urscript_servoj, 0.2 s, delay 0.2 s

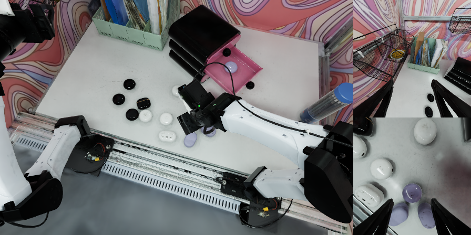R joints 58 84 48 -34 4 10, 175 -51 57, 25 25 -94, 73 -68 1, 70. L joints 26 35 68 -50 11 3, 198 362 387, 93 23 -27, 24 -97 0, 71. Camera -96 -66 696, 38 10 -92, 28 -96 0
servoj([1.0087, 1.4666, 0.8377, -0.5998, 0.0736, 0.1688]) # right
rq_move(67) # right
servoj([0.4532, 0.6115, 1.1936, -0.8677, 0.1995, 0.0556]) # left
rq_move(64) # left

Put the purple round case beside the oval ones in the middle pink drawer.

servoj([0.9904, 1.5859, 0.7884, -0.4675, 0.0567, 0.1516]) # right
rq_move(64) # right
rq_move(63) # left
